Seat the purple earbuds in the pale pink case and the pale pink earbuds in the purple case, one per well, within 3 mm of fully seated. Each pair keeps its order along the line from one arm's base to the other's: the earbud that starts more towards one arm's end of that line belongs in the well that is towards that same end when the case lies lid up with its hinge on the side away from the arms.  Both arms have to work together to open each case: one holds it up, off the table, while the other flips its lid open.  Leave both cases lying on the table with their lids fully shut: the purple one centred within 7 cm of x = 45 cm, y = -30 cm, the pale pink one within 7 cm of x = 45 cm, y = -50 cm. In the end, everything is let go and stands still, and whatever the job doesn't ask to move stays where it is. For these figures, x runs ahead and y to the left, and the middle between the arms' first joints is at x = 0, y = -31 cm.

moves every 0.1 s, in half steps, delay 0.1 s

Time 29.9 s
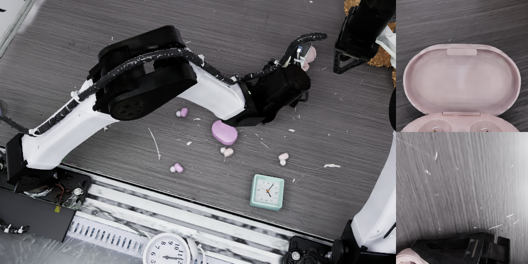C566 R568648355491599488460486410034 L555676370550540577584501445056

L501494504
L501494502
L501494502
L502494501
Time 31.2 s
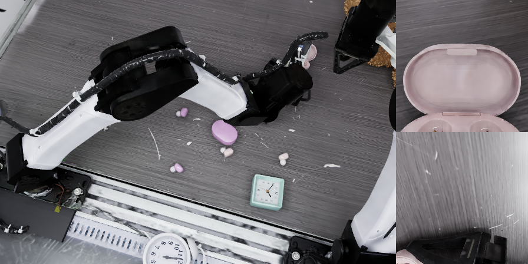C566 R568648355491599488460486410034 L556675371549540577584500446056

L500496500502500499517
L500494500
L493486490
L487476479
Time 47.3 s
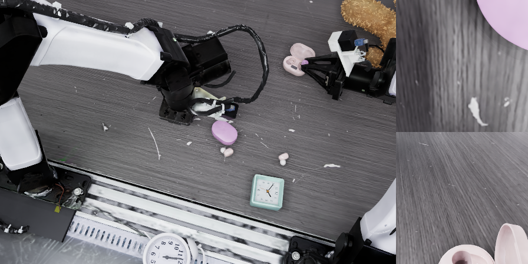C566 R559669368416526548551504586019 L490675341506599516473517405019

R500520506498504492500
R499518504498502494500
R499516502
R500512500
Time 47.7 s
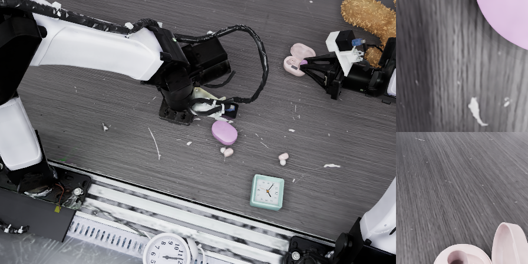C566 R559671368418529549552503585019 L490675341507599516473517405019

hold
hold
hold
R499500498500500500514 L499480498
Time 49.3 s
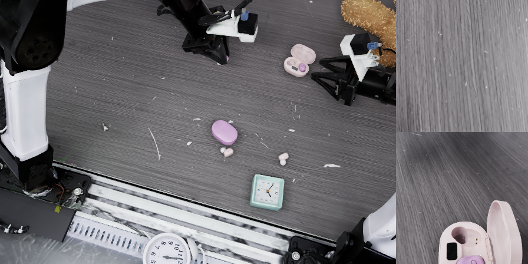C566 R564667359423533555560507580065 L516658368557578476464497407019

R492436509499570496513 L620484558462530424500
R484438524502576493507 L599496543465528431500
R483440528504582493500 L583502531468526436500
R492446528505588494500 L557492516474520447500
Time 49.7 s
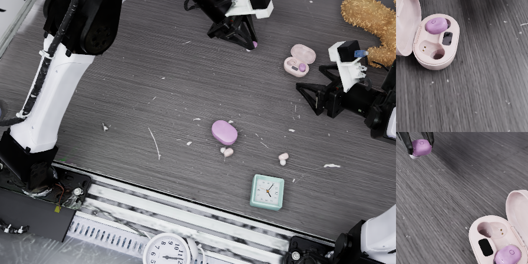C566 R556664356444542572581510558077 L531665379573555459455494411019

R497452524505594494500 L545480510480516454500
R502460520505596494500 L530466503487512464500
R508464519507598494500 L522458504493510471500
R517476514507602494500 L515460502495508476500
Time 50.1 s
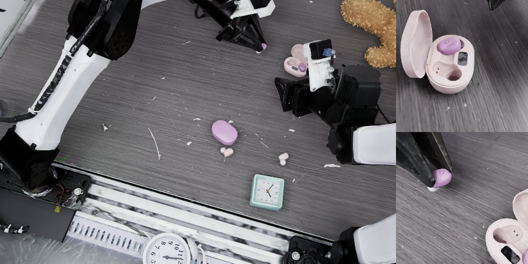C566 R546663356475549583596505526077 L536666380577543453450493413019

R523486508505604496500 L511468501496506480500
R533496505505602496500 L508476500495506485500
R536504510505602496500 L506478500495506485500
R540506507505592496500 L506482500496506487500
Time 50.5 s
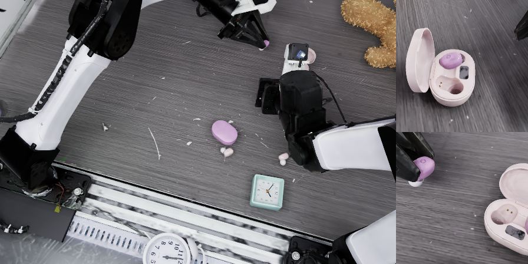C566 R542667356512553584599500486077 L537664380578540452449495414019

R536504502505582496500 L501488498497504490500
R536498495506566498500 L501494496
R532494495506552498500 L501496496
R527492494508536498500
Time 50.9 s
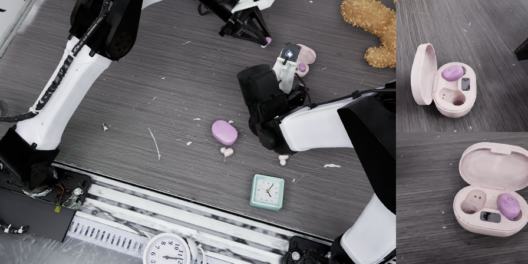C566 R543670357538553576590498457077 L537662380579536450448496415019

R522488496508524498500
R516484499508516498500
R512480505508512500500
R509478508508508500500
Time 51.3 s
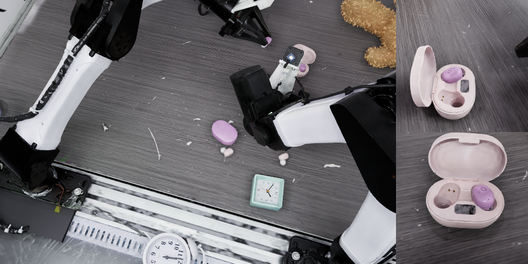C566 R545671356544553572587496450077 L537662380579536450447496415019

R507478508508508500500
R504482507508506500500
R504486505506504500500
R501490504
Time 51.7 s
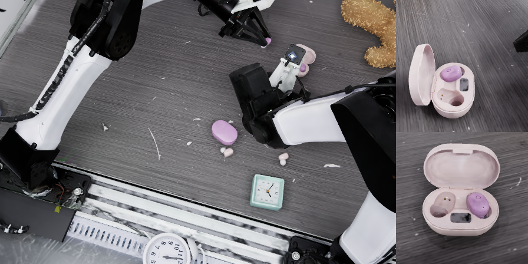C566 R546669356546551572585497448077 L537663380579536449447496415019

R499492502
R499494502
R499494502
R499494502
R499494502
R499494502
R499494502
R499494502
R499496502
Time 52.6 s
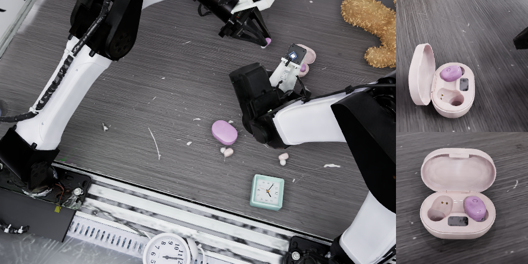C566 R546668357547550573585498447077 L537663380579536450447496415019

hold
hold
hold
hold
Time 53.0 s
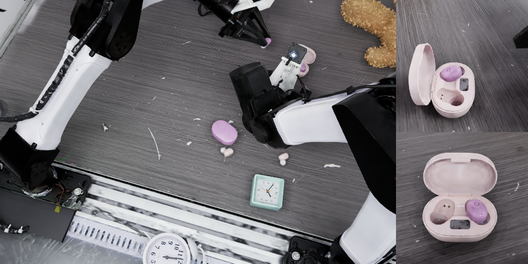C566 R546668357546550573585498447077 L537663380579536450447496415019

L512502492502502499500
L526504482501502498500
L540508473503504495500
L554512463502506493500
L559506466504504493500
L556508473
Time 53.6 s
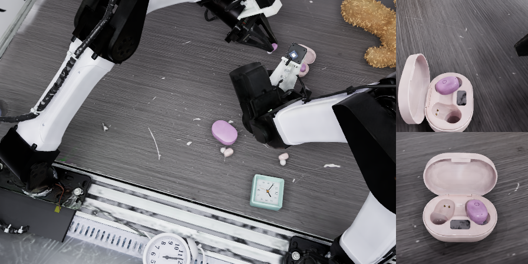C566 R546668357546550573585498447077 L543664375578534448445498416019

L543514485
L537512497
L530516501
L526520503
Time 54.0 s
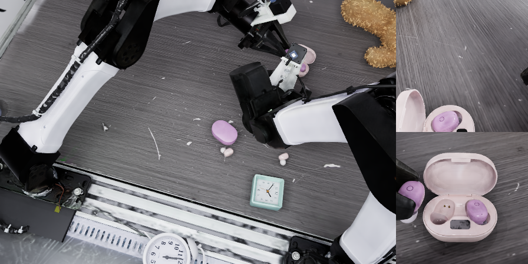C566 R546668357546550573585498447077 L548664373579534448445499416019

L526524503
L523528501
L519530501
L516532499
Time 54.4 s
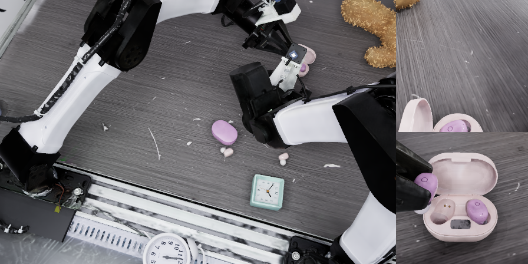C566 R546668357546550573585498447077 L551664373579534449446499416019

L515532502
L515532502
L515536502
L513538502
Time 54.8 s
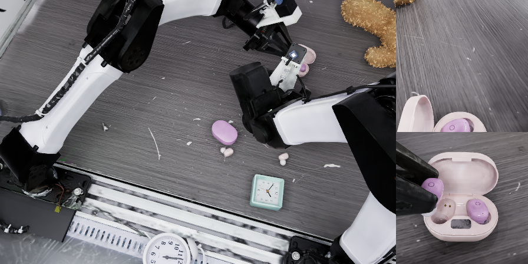C566 R546668357546550573585498447077 L551666373579534449446499416019

L513536502
L511530503
L511524501
L511520501
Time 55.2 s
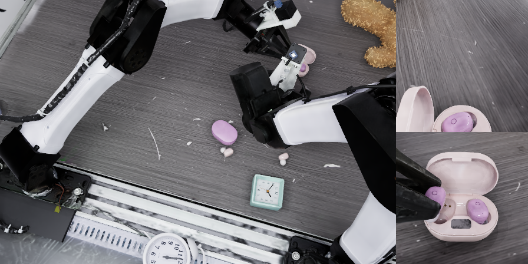C566 R546668357546550573585498447077 L552668373579534449446498416019

L511518501
L511520501
L511520501
L508518500
L503516497
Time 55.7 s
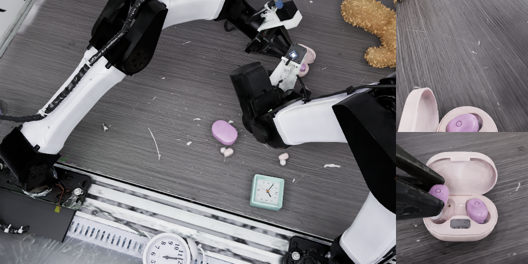C566 R546668357546550573585498447077 L553669373579533449446500416019

L499510498
hold
hold
hold
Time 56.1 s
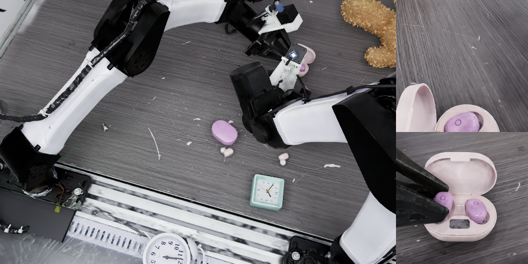C566 R546668357546550573585498447077 L553671373579534449446499416019

L498498499500500500514
L497498497498500501507
L497496497
L494496495
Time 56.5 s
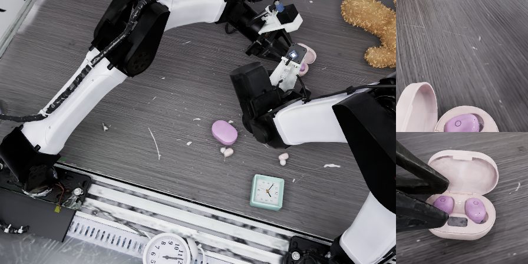C566 R546668357546550573585498447077 L553671373579534449446499416026

L485486500
L476476505
L466460510
L455448511
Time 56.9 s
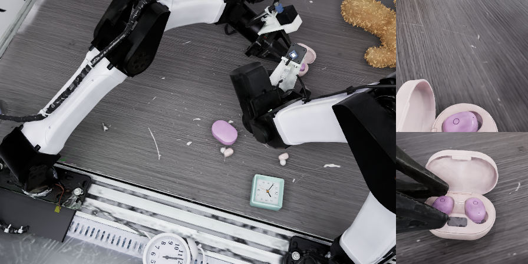C566 R546668357546550573585498447077 L552671373579534448445499416026

L449438518495498504500
L450428521492494502500
L464430527481484508495
L481436533471476513495
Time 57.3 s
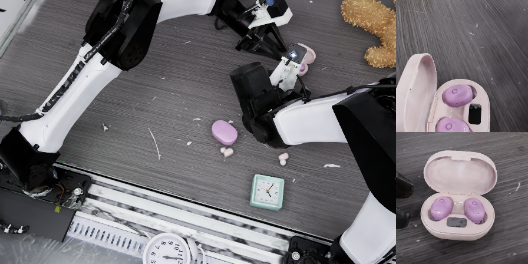C566 R546668357546550573585498447077 L545669377579536450449493414024

L503446545458464519494
L519458555451456523494
L532460559447450526494
L542460563446448529494
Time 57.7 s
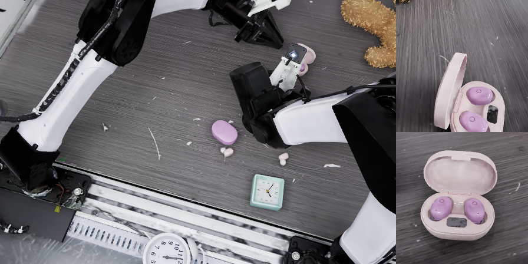C566 R546668357546550573585498447077 L547666382583535457468467411015

L555466552446446529494
L563478542445444531495
L560506511441444534495
L561522488440446535495
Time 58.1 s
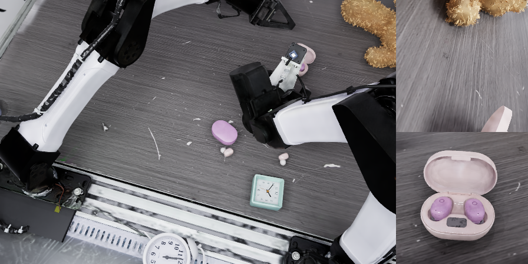C566 R546668357546550573585498447077 L555661389587539471498442418004

L554522479445450531500
L545522482452454527500
L527518494465462521500
L516514504474468516500
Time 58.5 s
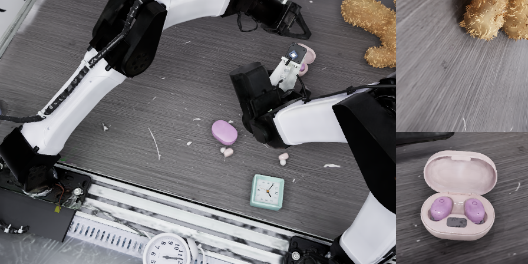C566 R546668357546550573585498447077 L563664383586545477523425438000

L507508510484478511500
L502502512493486504500
L501500510499492502500
L502498508
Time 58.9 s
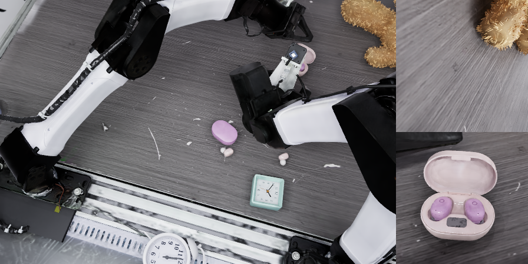C566 R546668357546550573585498447077 L564665384586548481531422446000

L502498506
L502496506
L501496504
L501496504
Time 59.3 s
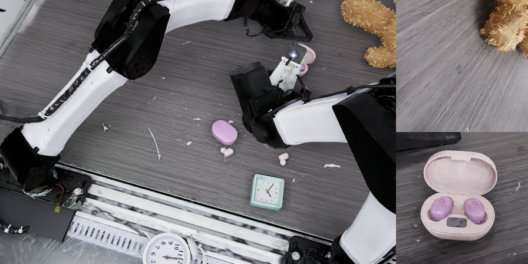C566 R546668357546550573585498447077 L564666384586549482533422446000

L501496502
L502496501
L502496501
L502496501
L502496501
L502496499
R505506511500504500500 L502496499
R509512524502506499500 L502496499
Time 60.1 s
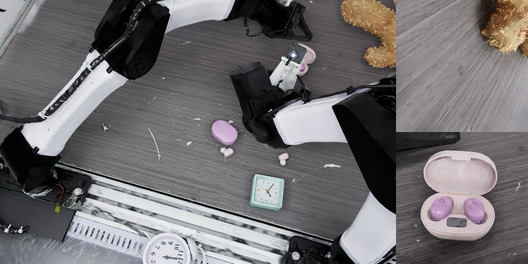C566 R546668357546550573585498447077 L564666385586549483533423446000

R517522543504510501500
R523530562507516502500
R525528563509512502500
R525524561509506502500
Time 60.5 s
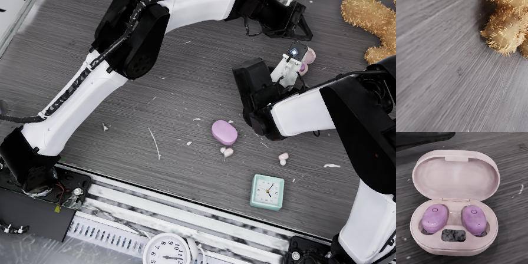C566 R550674363551550570582498442077 L564665385586548483533423446000

R518514547507502502500
R510510541507500502500
R499502532507498502500
R496502522
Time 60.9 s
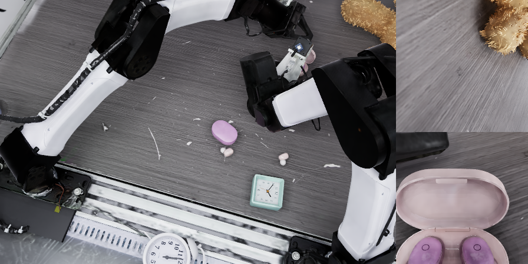C566 R553676368552549570581499441077 L564665385586548483532423445000

R496502516
R498502513
R498502513501500502492
R497504511501500502492
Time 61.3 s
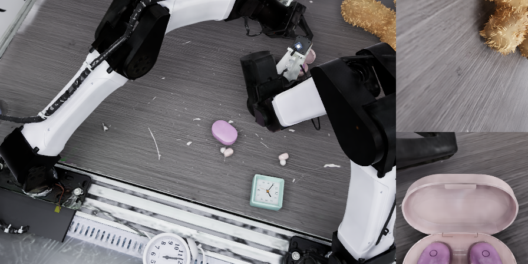C566 R553676369551548571581499442074 L564665385586548483532423445000

R498502509501500502484
R499504504500500500484
R501502502500500500484
R499502502500500500490
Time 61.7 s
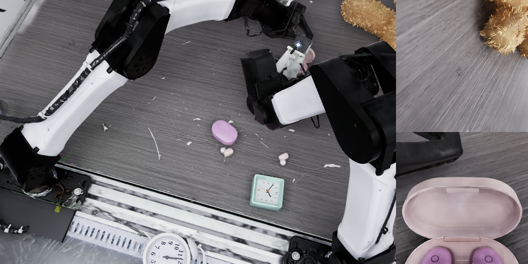C566 R553676370551548571581500441056 L564665385586548483532423445000

R500502500500500500491
R500502500500500500492
R499502498500500500492
L491500490497500503500
L485500479495500506500
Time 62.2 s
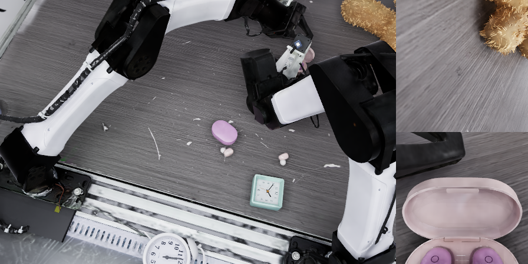C566 R552676370551548571581500441056 L564666385586548483532423445000

L479498471493502506500
L479482467493502506500
L484466467497502503500
L485462465497504503500
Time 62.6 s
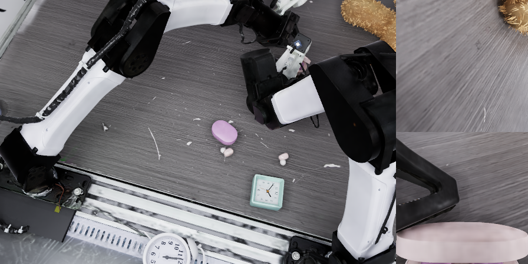C566 R552676370551548571581500442056 L560670381583552481537422449000

L487470464497504503500
L487482462495504504500
L485494465493504506500
L487498471493504506500
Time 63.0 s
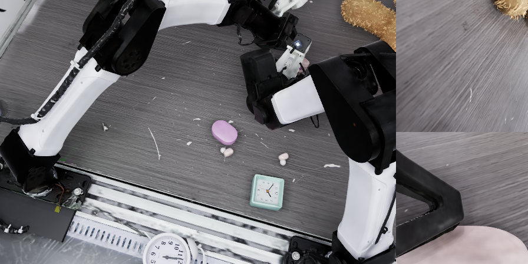C566 R552676370551548571581500442056 L558669376582554479538422449000

L489496478495502504500
L488502481493502506500
L490506480493502506500
L490512482492502507500
